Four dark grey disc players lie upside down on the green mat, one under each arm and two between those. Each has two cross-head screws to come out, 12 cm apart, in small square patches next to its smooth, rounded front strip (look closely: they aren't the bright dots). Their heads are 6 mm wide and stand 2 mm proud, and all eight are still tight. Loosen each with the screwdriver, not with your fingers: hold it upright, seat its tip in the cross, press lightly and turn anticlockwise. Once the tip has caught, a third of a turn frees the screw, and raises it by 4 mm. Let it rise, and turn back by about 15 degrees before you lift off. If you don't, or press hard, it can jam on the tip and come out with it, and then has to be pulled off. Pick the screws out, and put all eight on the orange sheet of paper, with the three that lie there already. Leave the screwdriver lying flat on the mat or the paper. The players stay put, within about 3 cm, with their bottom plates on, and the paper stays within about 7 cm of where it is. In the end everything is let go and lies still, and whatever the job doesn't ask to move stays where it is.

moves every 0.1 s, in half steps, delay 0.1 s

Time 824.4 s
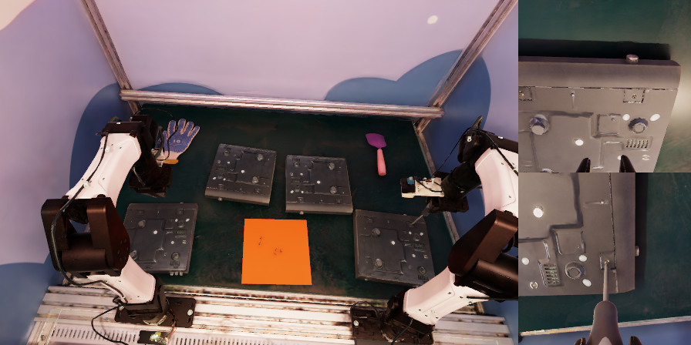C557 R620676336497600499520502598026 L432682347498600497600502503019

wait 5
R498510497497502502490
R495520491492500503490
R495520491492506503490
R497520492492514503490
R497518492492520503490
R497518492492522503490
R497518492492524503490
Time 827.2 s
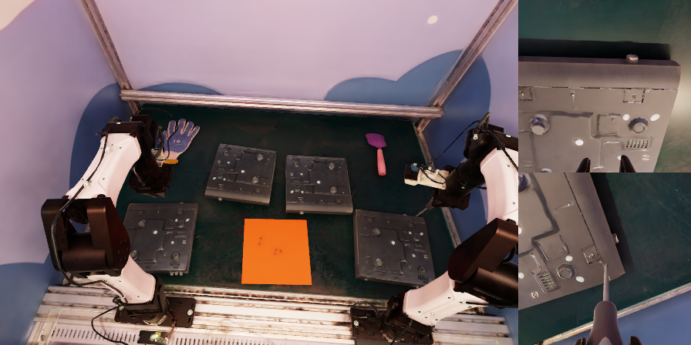C557 R621671339502599510547490588026 L432682347498600497600502503019

R523490576535516490490
R525494585535516490490
R525500592535516490490
R517500575532554506490
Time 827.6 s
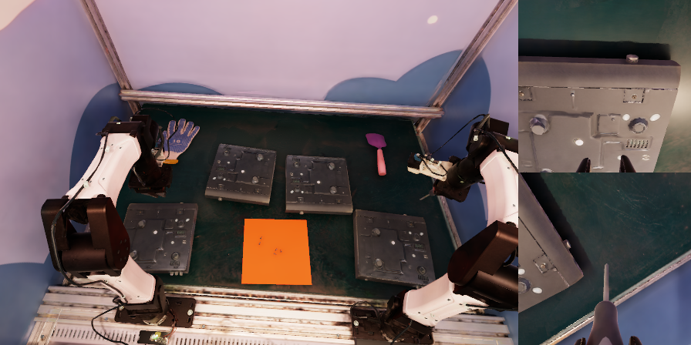C557 R626669349509596527554472580026 L432682347498600497600502503019

R511502550528592524490
R504500528528622539490
R501498517525638546490
R498500514526644550490
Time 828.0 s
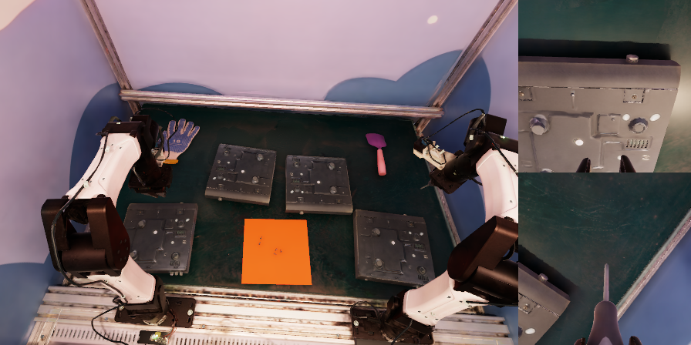C557 R627670354511594532587475542026 L432682347498600497600502503019

R500498513527648552490
R507500542532612538490
R518502572537576522490
R526504593539546508490
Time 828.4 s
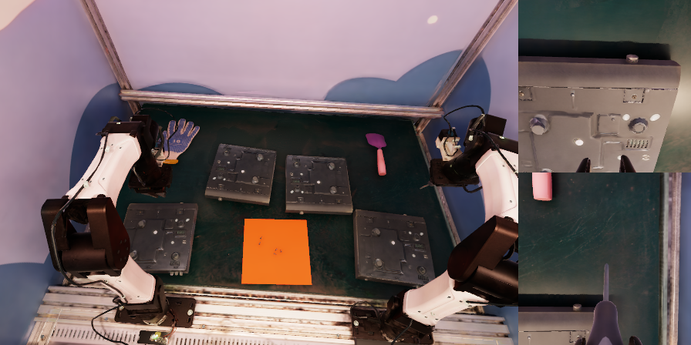C557 R627670355513593535599491488026 L432682347498600497600502503019

R529508606543530500490
R531508612544522494490
R531504612545518493490
R534514610551518491490
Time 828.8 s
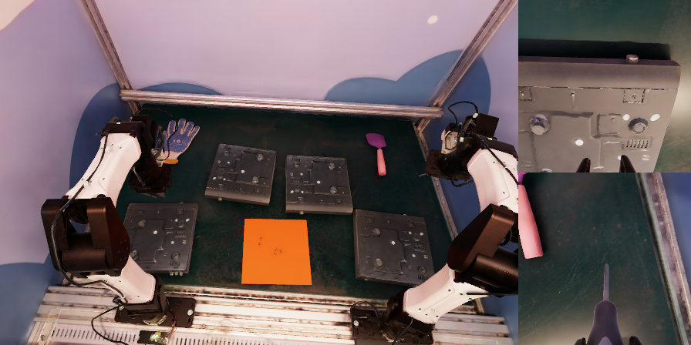C557 R631675368518587546595497470026 L432682347498600497600502503019

R534522603555518490490
R528516582548516491490
R522508569540510490490
R517500558533506490490
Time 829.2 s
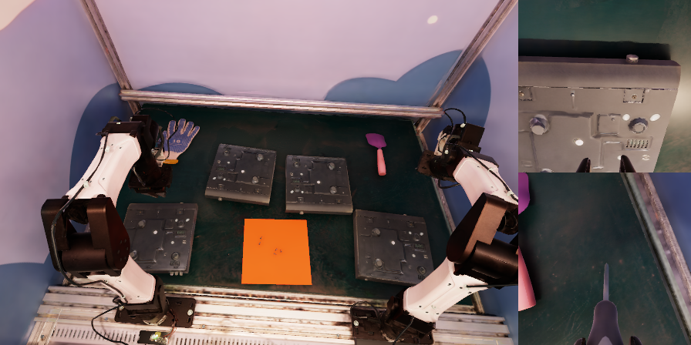C557 R634684376522580556593501462026 L432682347498600497600502503019

R513490546527502489490
R508500537521502491490
R507504532517502492490
R506502531515502493490
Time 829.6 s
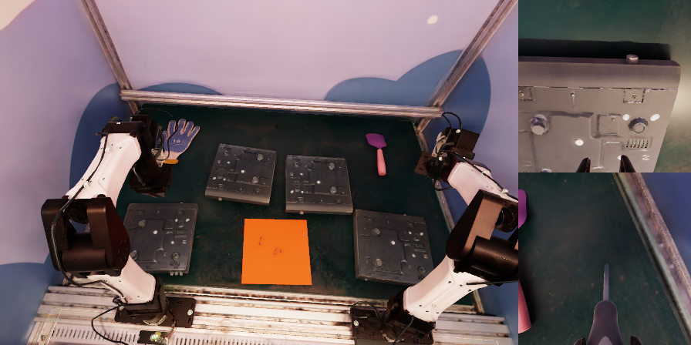C557 R635687378524576560592502461026 L432682347498600497600502503019

R506502528514500495490
R505498526514500492490
R504498525514500492490
R504496525512500493490
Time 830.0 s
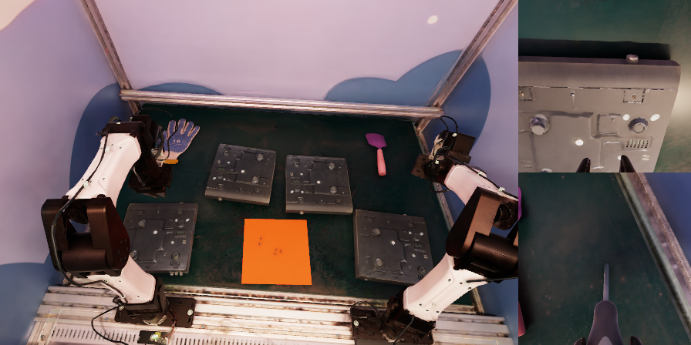C557 R635690378524576561592502461026 L432682347498600497600502503019

R505496526512500493490
R505496526512500493490
R504500525512500493490
R503498523511500494490
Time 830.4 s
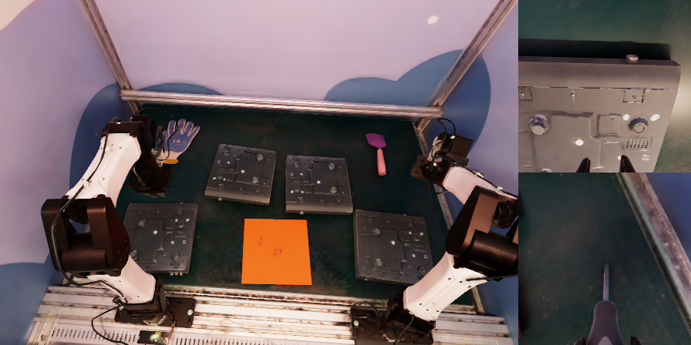C557 R635692379524575562592502461026 L432682347498600497600502503019

R503496520511500494490
R502496519509500495490
R501494517509500495490
R501494517506500495490
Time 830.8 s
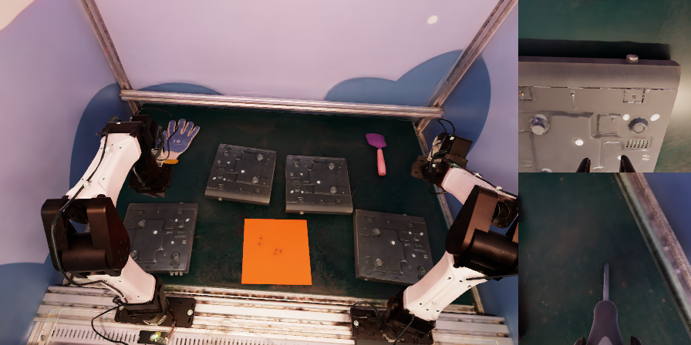C557 R636692379524574562592502461026 L432682347498600497600502503019

R501494517506500495490
R501494514506500495490
R501494512506500498490
R502492506
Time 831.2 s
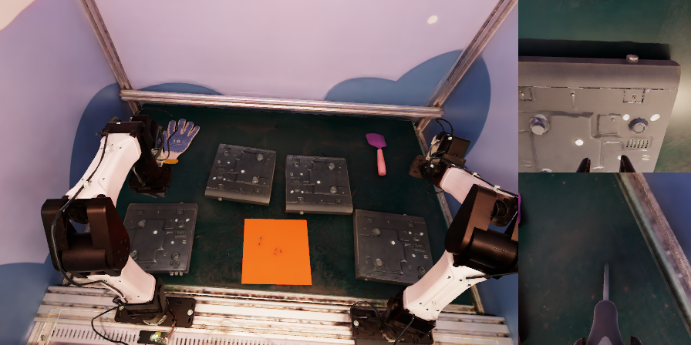C557 R635693381525573564592502462026 L432682347498600497600502503019

R502492503
R502494503
R501496502
R500496500
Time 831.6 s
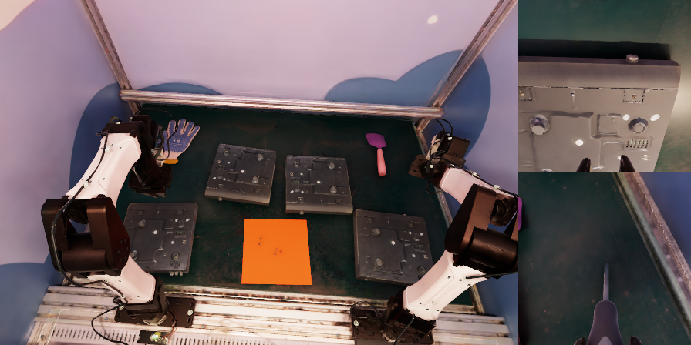C557 R636692381526572565592502462026 L432682347498600497600502503019

hold
hold
R500504500500500500508
R500510500
R496522488
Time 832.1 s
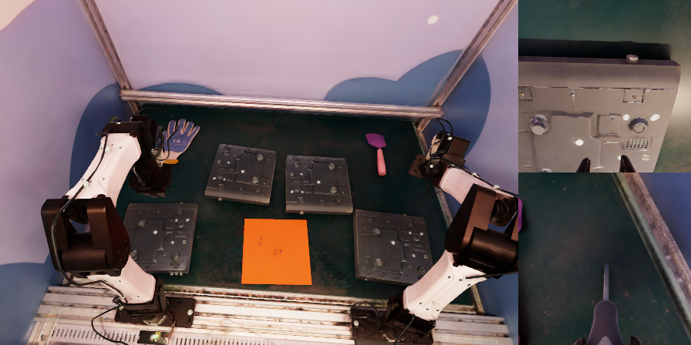C557 R636692381526572565592502461026 L432682347498600497600502503019

R491532479
R488542471
R487544467
R487544467
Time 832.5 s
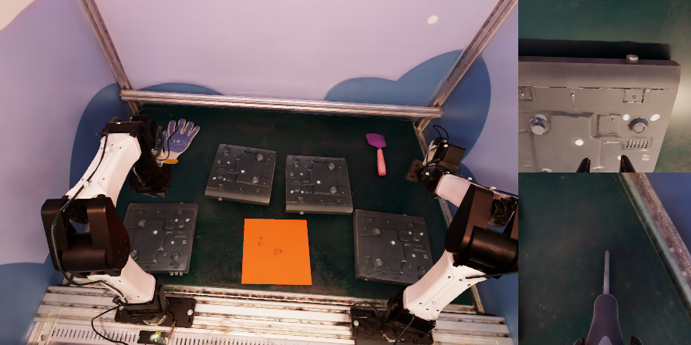C557 R634698378526571565592502461027 L432682347498600497600502503019

R488540471
R490542475
R490548475
R492556476
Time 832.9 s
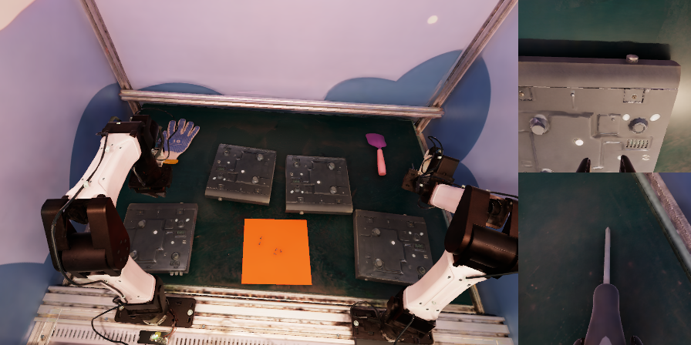C557 R633703375526570567592502461027 L432682347498600497600502503019

R490564477494500502500
R493556480491500502500
R494542482491500502500
R496524488493500500515
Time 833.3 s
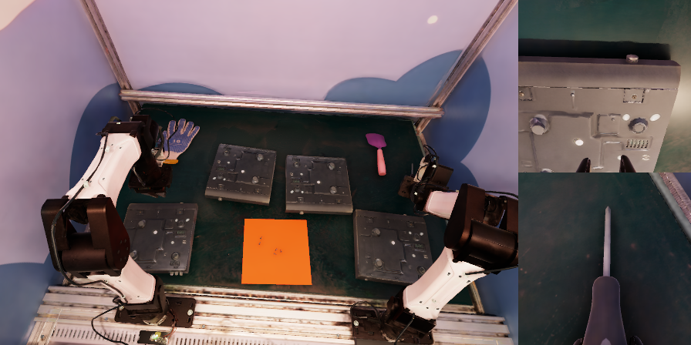C557 R632710373526570566592502461026 L432682347498600497600502503019

R497514492496500501515
R498512494496500501510
R498512494
R498512494
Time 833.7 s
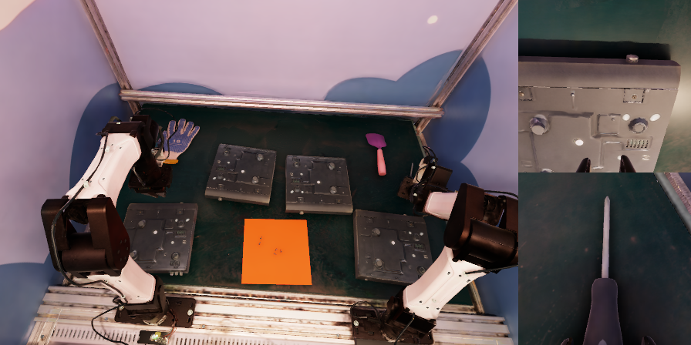C557 R632710373526570566592502461040 L432682347498600497600502503019

R498512494
R496496495
R498480497
R498466497485500507500
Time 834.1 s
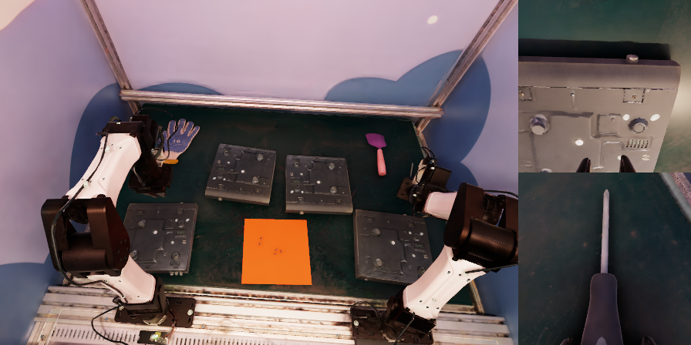C557 R632711372526571565592502461040 L432682347498600497600502503019

R499452498473500511500
R502432506465500514500
R501426504462500516500
R495440491453500521500
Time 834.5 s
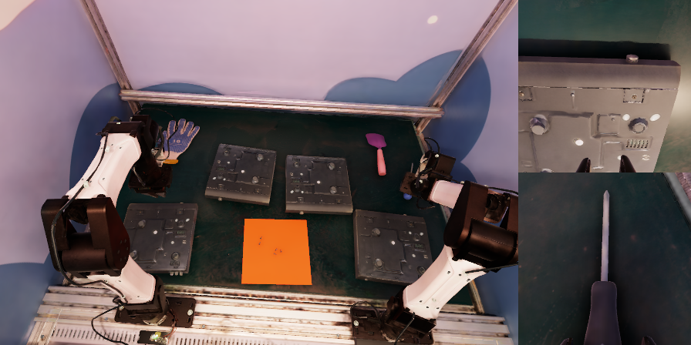C557 R633704376523580556592501461040 L432682347498600497600502503019

R490460477445500524500
R488484474440500526500
R485500471436500529500
R485504471438500528500
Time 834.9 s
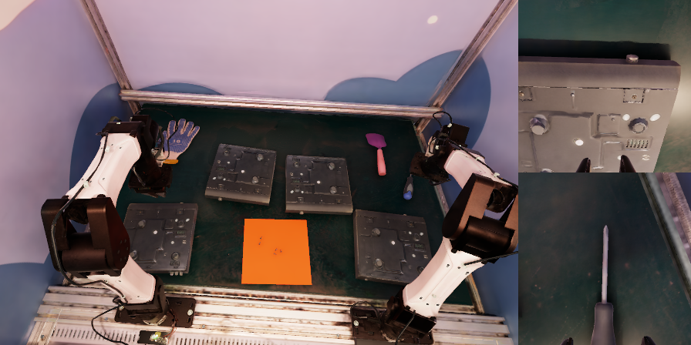C557 R635697380516591539592501461040 L432682347498600497600502503019

R485500471444500525500
R483498468450500523500
R480498460462500519500
R479496463467500516500
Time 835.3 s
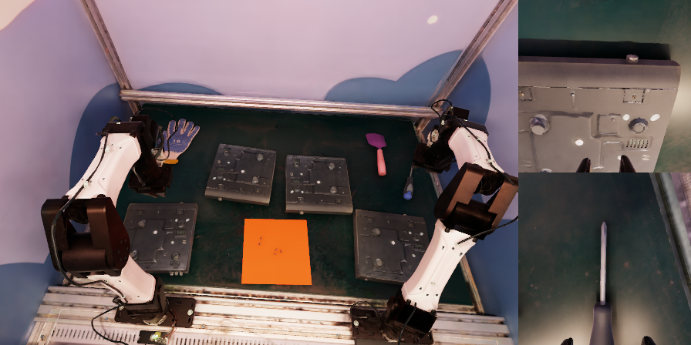C557 R637697383509597521592500461040 L432682347498600497600502503019

R480494467469500516500
R488488484471500515500
R488490484471500515500
R485494474471500515500
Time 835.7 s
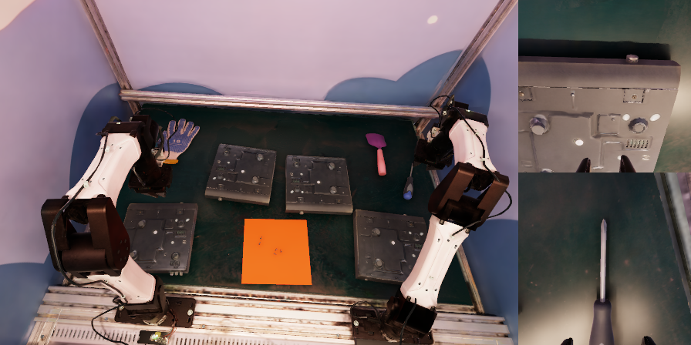C557 R638696385506599514592500461040 L432682347498600497600502503019

R477498460474500515500
R473498452477500513500
R475494454481500512500
R480492467487500510500
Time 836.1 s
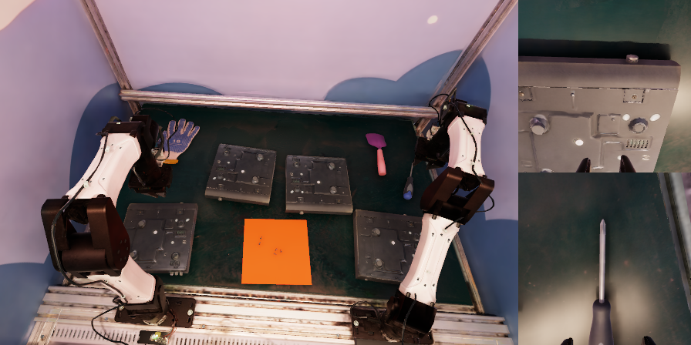C557 R637696384504600508592500461040 L432682347498600497600502503019

R482490471489500509500
R486490478492500506500
R489490486496500505500
R494490495
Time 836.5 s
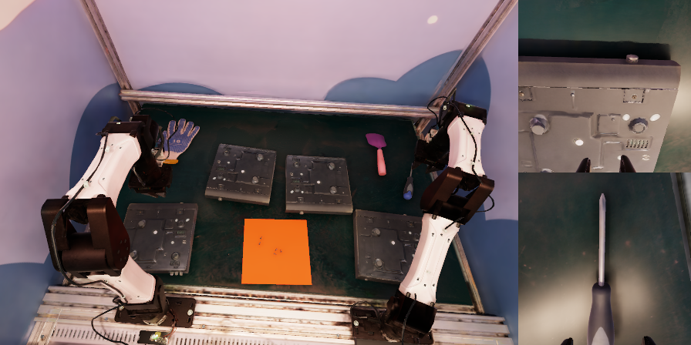C557 R636697380501600502592500461040 L432682347498600497600502503019

R496490498
R499490498
R500490500
R501488502
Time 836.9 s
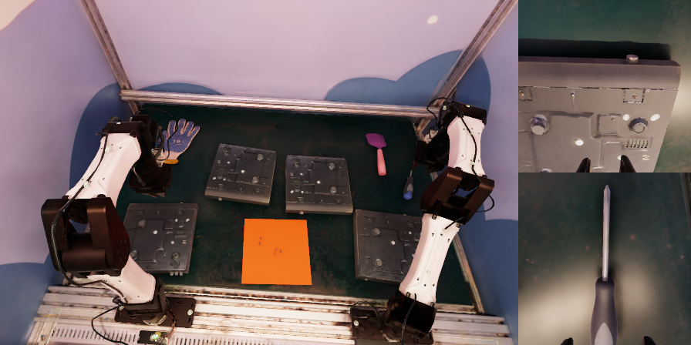C557 R635697380499600501592501461041 L432682347498600497600502503019

R502486503
R504486502
R504488502
R502490503
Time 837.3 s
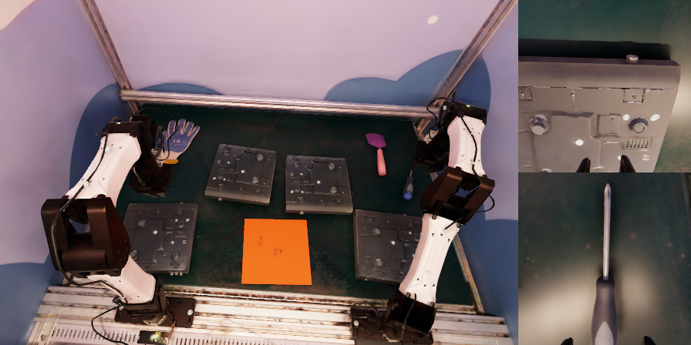C557 R635696380500600502592501461041 L432682347498600497600502503019

R501496502
hold
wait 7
R499528498497504500500
R498548497497506500500
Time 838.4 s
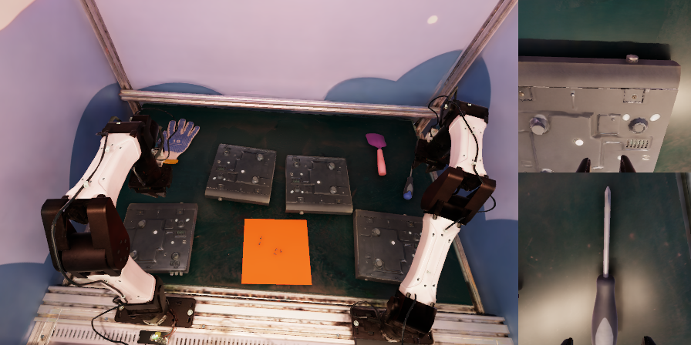C557 R635696380500600503592501460041 L432682347498600497600502503019

R495558496497506500500
R499540508
R503526518508502497500
R505518519509502495500
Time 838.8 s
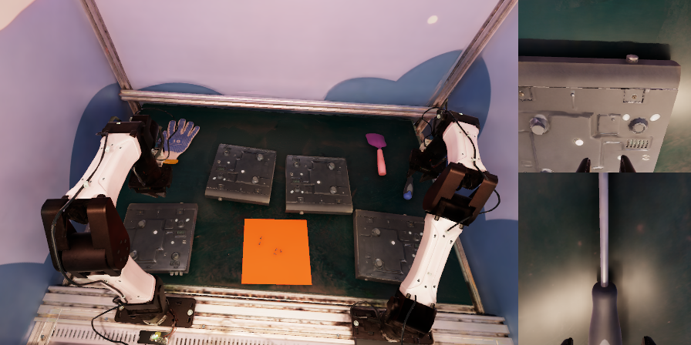C557 R634705378498600498591501458041 L432682347498600497600502503019

R503516513508500497500
R500516510
R500514510
R500514510
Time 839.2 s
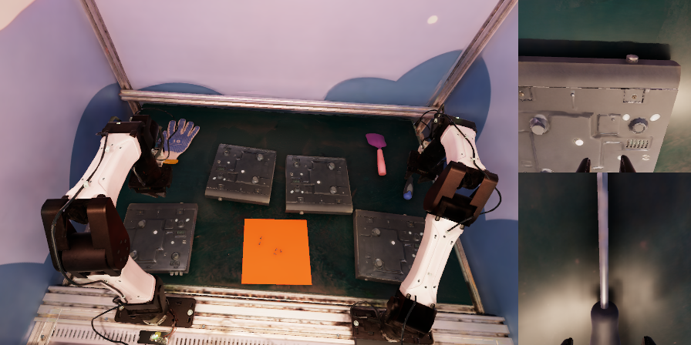C557 R634708378499600500591501458041 L432682347498600497600502503019

R500514507
R500514507
R499508506
R499502506
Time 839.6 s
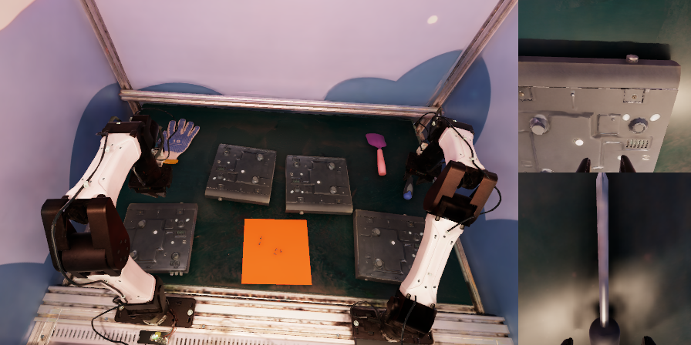C557 R634711379499600501591501458041 L432682347498600497600502503019

R498500504
R500496503
R500496503
R498496501
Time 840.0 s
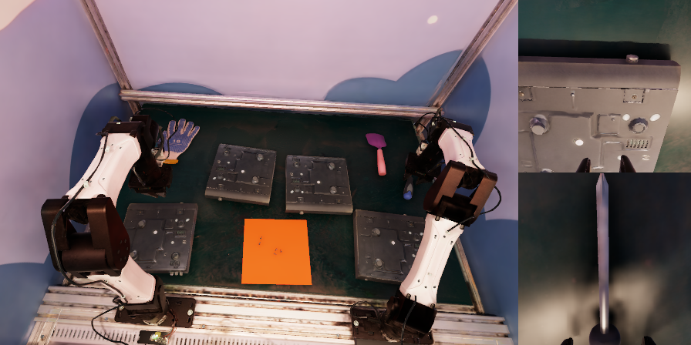C557 R634711379499600501591501458041 L432682347498600497600502503019

R498496501
R497496502
R497498502
hold
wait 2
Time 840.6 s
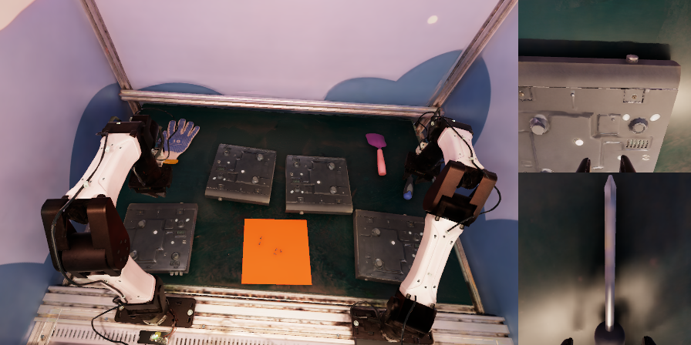C557 R634711379499600502591501458041 L432682347498600497600502503019

R502506499
R502514499
R502518499
R502522499
R503522500
R503524500
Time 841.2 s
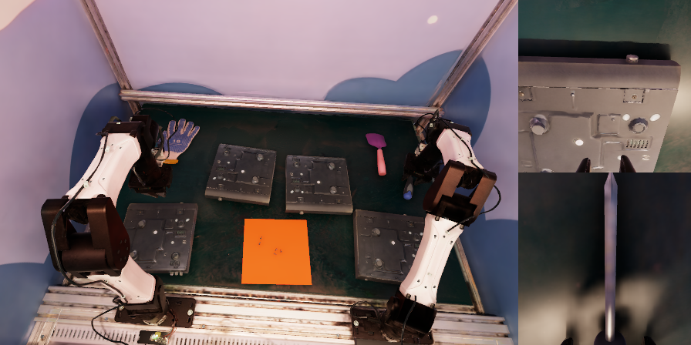C557 R634713379499600502591501458041 L432682347498600497600502503019

R501524502
R501528502
R502534499
R500500500
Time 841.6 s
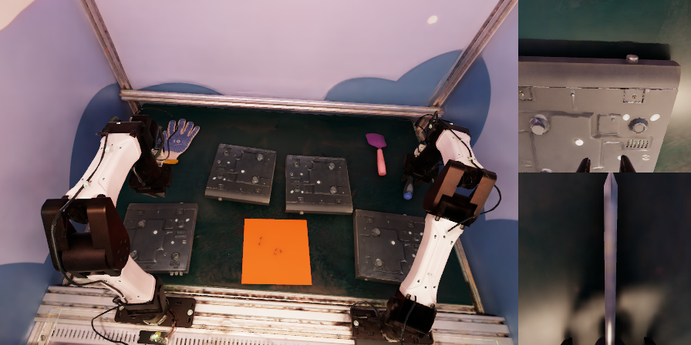C557 R634714379499600502591501458041 L432682347498600497600502503019

R500500500500500500500
hold
hold
R501500502
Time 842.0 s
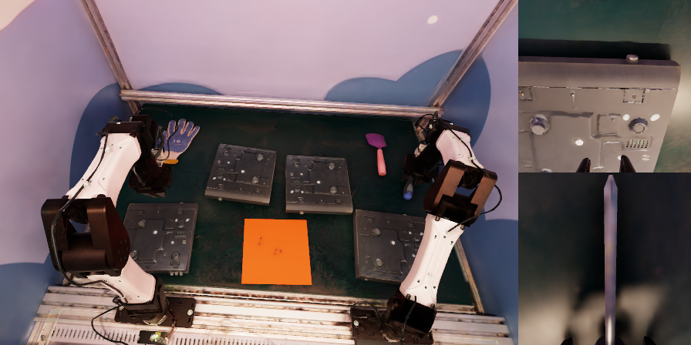C557 R634713379500600503591501458041 L432682347498600497600502503019

R501498502
R501498502500500500460
R501498502500500500460
R501498502500500500480
R501498502500500500482
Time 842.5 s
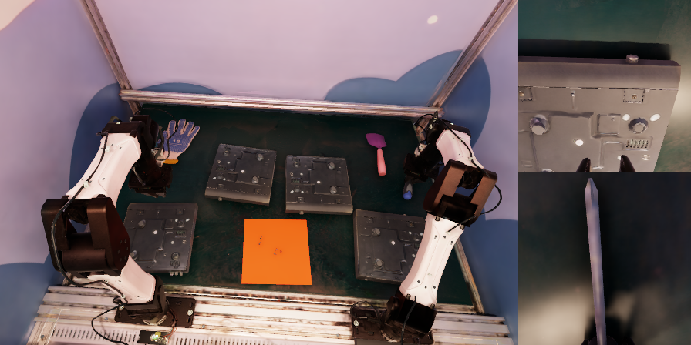C557 R634713379500600503591501458018 L432682347498600497600502503019

R501498502500500500482
R501498502500500500482
hold
hold
R498504497
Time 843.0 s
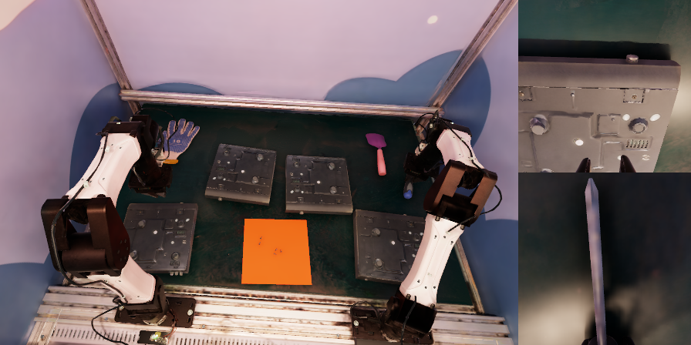C557 R634713380500600504591502458018 L432682347498600497600502503019

R499504496
R498506497
R499506498
R499504498
R499504498
R499504498
R499504498
R499504498
R499504498
R499504498
R499504498
R499504498
R499504498
R499504498
R499504498
R499504498
R499504498
R499504498
R499504498
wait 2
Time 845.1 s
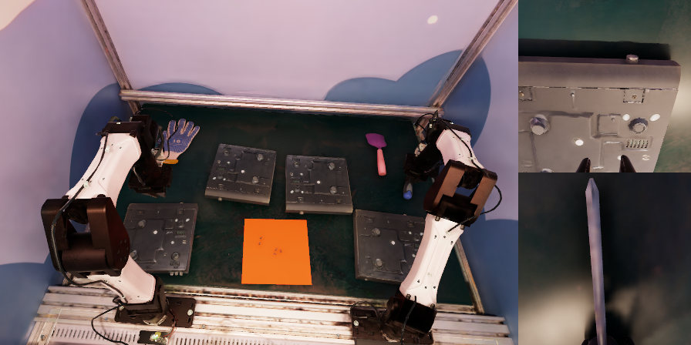C557 R634713379500600503591501458018 L432682347498600497600502503019

hold
R501470502 L502498499504506495516
R501440502 L502498499507514490516
R502412503 L502498499512520486509
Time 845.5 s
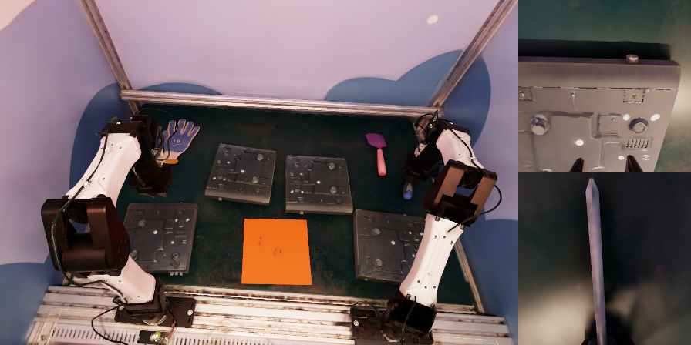C557 R634711379500600502591501458018 L432682347499600497600501501034

R494398499500504503490 L520494493515528481513
R482402486495510509490 L538486491522534476513
R478442474489510511490 L540484492521528479507
R461472462484510515490 L557480489523528480500
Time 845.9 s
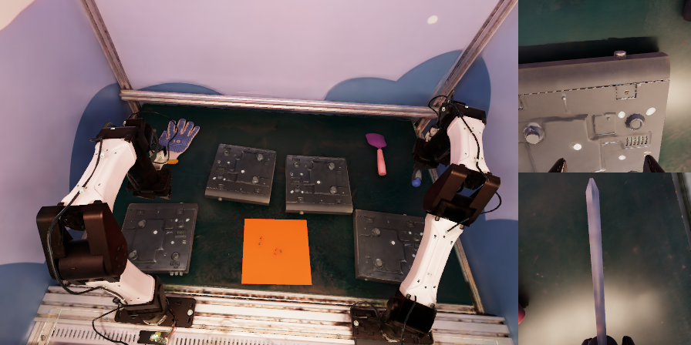C557 R635693383501600509590503455018 L434682345508600502599493489047

R447490455481510517490 L573480484523528480500
R445488461484510515490 L583480479520528480500
R432472464488512514490 L590478479521528479500
R422458464491512512490 L588478480523526480500
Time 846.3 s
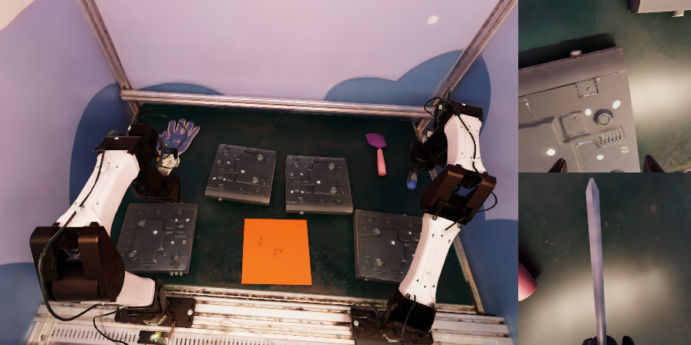C557 R627696377494600497587504451018 L444679342516598509596487476047

R414448460494514512490 L589480477523524480500
R414444463497514510490 L590476479524522479500
R415448465500516510490 L588476480526520478500
R418456469500516510490 L588476483526520478500
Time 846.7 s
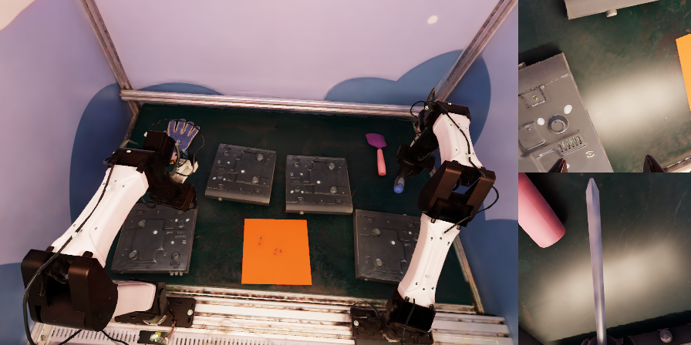C557 R613692370489599490585505447018 L457677336524596515591483461047

R418462472500516510490 L588476483526518478500
R416464473500516510490 L589476485526518478500
R417466471500516510490 L589476485526518478500
R416464469500516510490 L590474486526518478500
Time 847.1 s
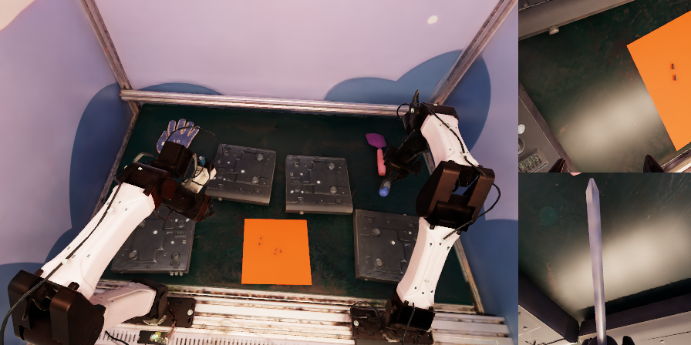C557 R601691365484598487582506443018 L468675332531593520585482450047

R416462469500518510490 L590472489529516478500
R417464471499518508490 L588470490529516478500
R416464469497518510490 L587468491531514478500
R414466467496516511490 L586468494533512480500
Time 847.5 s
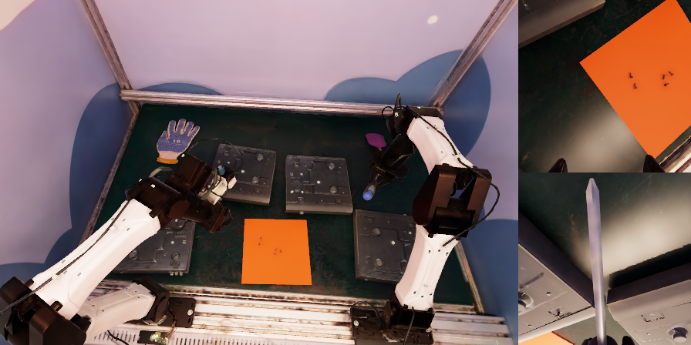C557 R586688359480597485578506437018 L483673326542587525576482437047

R415468465496516511490 L585466495534512479500
R415468465494518512490 L586464497534510479500
R414468463494518512490 L587462499536510478500
R415466465494518512490 L589460497536510478500
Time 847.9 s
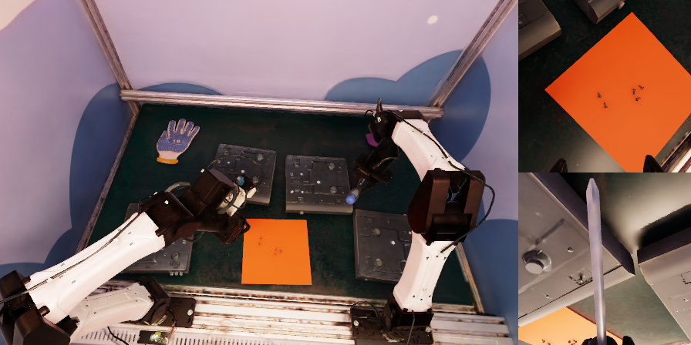C557 R573686353476595482574506433018 L495671321549582530567486427047

R414468463494518512490 L578464506537510476500
R412468464494518512490 L568468513537508476500
R415468465494518512490 L561474516536508478500
R413468466493518513490 L554476521539510478500
